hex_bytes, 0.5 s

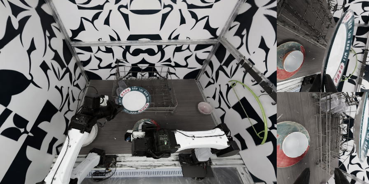R 36 607 245, -19 64 75, 3 -76 65, 35. L -100 584 353, 67 52 53, 42 -86 31, 5. Camera 888, 0 78 63, 100 0 0

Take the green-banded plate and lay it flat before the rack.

7E09277AF78F8E26189667C180881F80C7E5832FFF
